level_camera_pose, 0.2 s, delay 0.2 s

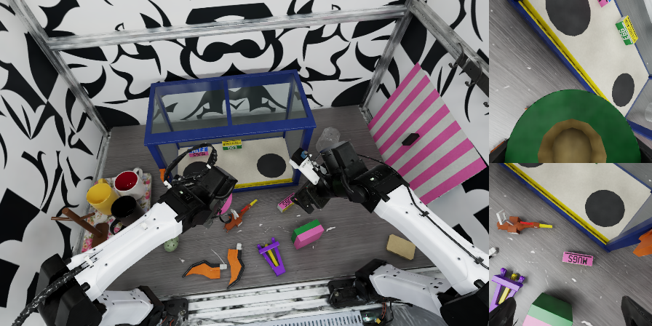R 151 674 364, -42 82 40, 67 -2 74, 95. L -105 707 351, 3 83 55, 54 -48 69, 86. Camera 889, -2 83 56, 100 3 0
R538669341458582540567498574095 L474677338503583555554452569086

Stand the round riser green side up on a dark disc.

R543670342471587540581501559095 L462694362457558569583496556045
